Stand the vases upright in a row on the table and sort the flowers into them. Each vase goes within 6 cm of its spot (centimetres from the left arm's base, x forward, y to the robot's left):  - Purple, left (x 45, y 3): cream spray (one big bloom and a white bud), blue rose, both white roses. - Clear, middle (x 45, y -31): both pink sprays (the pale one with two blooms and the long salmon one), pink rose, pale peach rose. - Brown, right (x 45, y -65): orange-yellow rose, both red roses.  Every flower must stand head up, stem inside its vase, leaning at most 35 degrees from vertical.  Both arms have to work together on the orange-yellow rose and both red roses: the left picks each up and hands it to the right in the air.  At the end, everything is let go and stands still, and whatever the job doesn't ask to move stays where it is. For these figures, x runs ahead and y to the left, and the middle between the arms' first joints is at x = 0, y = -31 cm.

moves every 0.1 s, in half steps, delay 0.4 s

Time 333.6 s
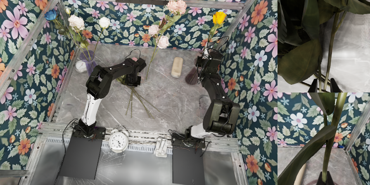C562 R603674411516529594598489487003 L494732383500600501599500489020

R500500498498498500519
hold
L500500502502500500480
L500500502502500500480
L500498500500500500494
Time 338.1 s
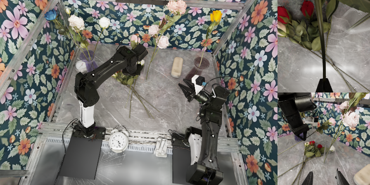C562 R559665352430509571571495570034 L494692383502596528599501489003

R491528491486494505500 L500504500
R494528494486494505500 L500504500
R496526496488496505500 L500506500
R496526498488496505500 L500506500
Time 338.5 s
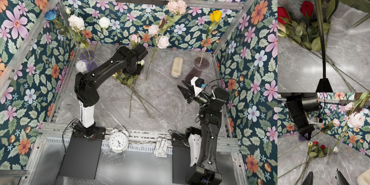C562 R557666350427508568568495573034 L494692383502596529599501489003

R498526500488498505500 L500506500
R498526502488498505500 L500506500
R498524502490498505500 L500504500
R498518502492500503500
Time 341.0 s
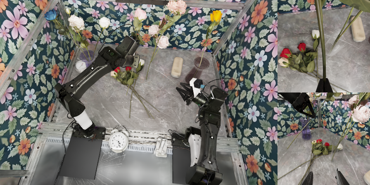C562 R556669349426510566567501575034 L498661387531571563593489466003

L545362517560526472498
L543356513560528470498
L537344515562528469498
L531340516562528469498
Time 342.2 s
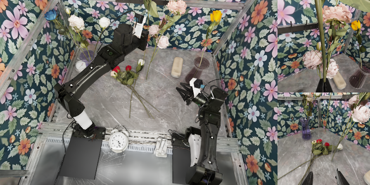C562 R556669349426510566567501575034 L515629402561518578579494439003

L511450509519506491498
L511450507519506491498
L510452505517506491498
L513454507517506491498
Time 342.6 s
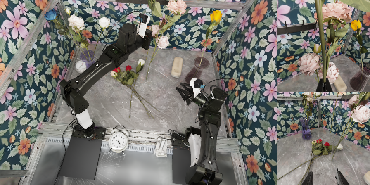C562 R556669349426510566567501575034 L519631406562517577579494438003

L513456507517506491498
L508456503517506491498
L504454500517506491498
L502448496517506491498
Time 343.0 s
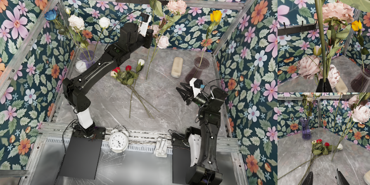C562 R556669349426510566567501575034 L520631408562516577578494438003

L502448496517506491498
L502450496517506491498
L502450496517506491498
L500454496516504493498
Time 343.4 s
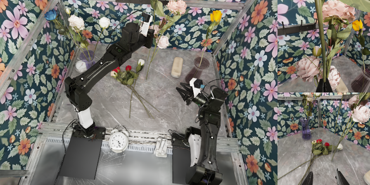C562 R556669349426510566567501575034 L521632409562516577578494438003

L500464496512504493498
L498476496508502495498
L498488496
L498496498
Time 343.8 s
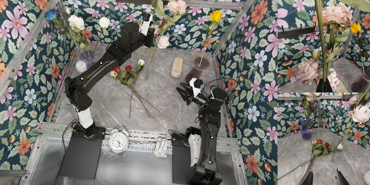C562 R556669349426510566567501575034 L522629409563511577577495437003

hold
hold
hold
hold
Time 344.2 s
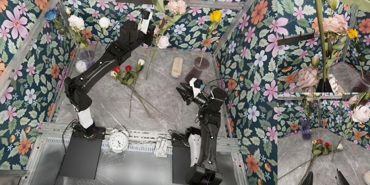C562 R556669349426510566567501575034 L522626409564507576576496436003

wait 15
L500508500
L502518502
L505550508
L509574513
L509590517
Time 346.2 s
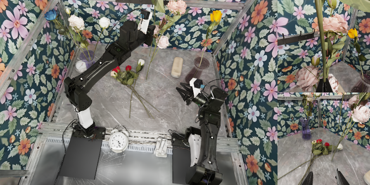C562 R556669349426510566567501575034 L522626409564507576576496436003

L507588518502500498498
L503564516504500494498
L501556516503500492498
L503558518503500490498
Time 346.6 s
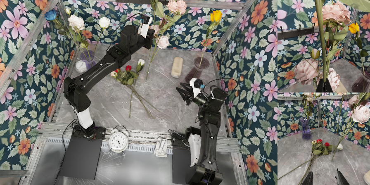C562 R556669349426510566567501575034 L522637409564511576577496436003

L503570520499500492498
L507582520496502494498
L509592519496502494498
L514606521494502496498
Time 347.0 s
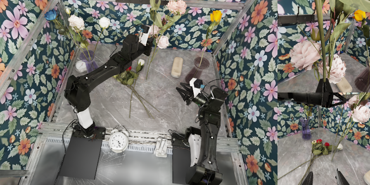C562 R556669349426510566567501575034 L522649411563512576577495437003

L515616519492502499498
L513610517492502499498
L511592513494502496498
L509574509496502496498
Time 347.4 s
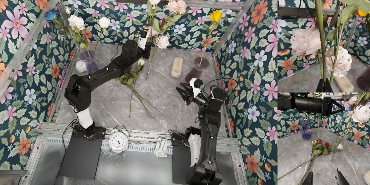C562 R556669349426510566567501575034 L521658412563512577578492437003

L511564507
L510562505
L510564505
L510564503
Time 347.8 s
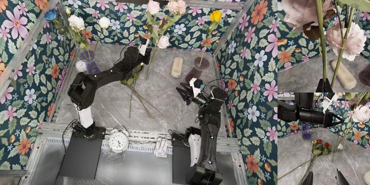C562 R556669349426510566567501575034 L521670413563515576578490438003

L510562503494504500498
L510556501
L510558501
L510562499494504502498
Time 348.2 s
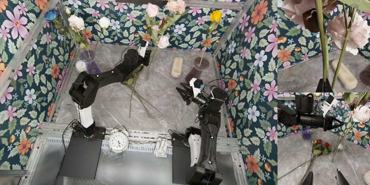C562 R556669349426510566567501575034 L521674413563513576578490438003

L510562501494504502498
L510558501494504502498
L510550501494502502498
L510546501496502502498
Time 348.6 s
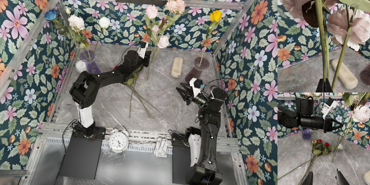C562 R556669349426510566567501575034 L521675413563513576578489438003

L510546501494502502498
L510546501494502502498
L508542499494502502498
L506528498
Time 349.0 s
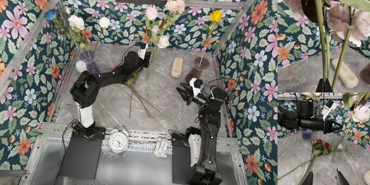C562 R556669349426510566567501575034 L521677413563513576577489438003

L504508498
hold
hold
L502500500500502500528
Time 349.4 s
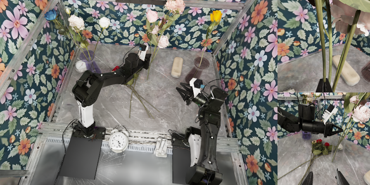C562 R556669349426510566567501575034 L522682413563515576578488438003

L502502500500502500528
L500502500500502502519
hold
hold
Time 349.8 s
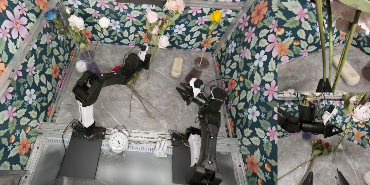C562 R556669349426510566567501575034 L522682413563515576577488438011

hold
L489500487
L478498476
L459494455494494500494
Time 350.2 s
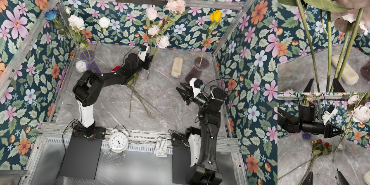C562 R556669349426510566567501575034 L522682413564515575577488437030

L444484440490490499494
L450480449490488499500
L453482457482480497500
L453490461472472498500
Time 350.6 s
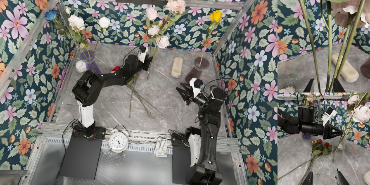C562 R556669349426510566567501575034 L520685410564516575577488437027

L445506458462466499500
L441514458458460499500
L443524464454458501500
L445538466450456504500
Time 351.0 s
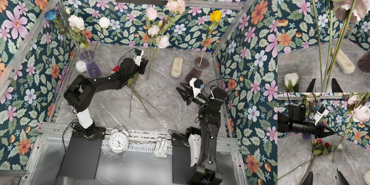C562 R556669349426510566567501575034 L513684402559524577581481444024

L450538470450456504500
L452524473454454501500
L456516475456454499500
L458518475456454501500
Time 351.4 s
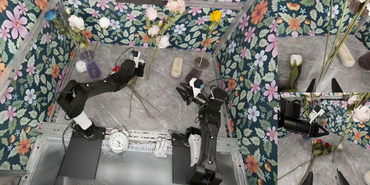C562 R556669349426510566567501575034 L508688396548539578587472460024

L458530475454454503500
L460546475452454505500
L460560473451454510500
L460560471451456510500
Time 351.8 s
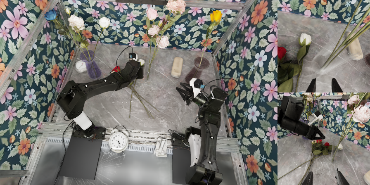C562 R556669349426510566567501575034 L505691393535556575592464484024

L460554473451456510500
L460550473451456510500
L458552471450458508500
L458556467448460508500
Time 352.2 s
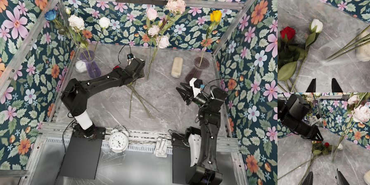C562 R556669349426510566567501575034 L503698391522572565592463510024

L449556466446460508500
L448554470446458508500
L443552466446458508500
L439550462446460508500
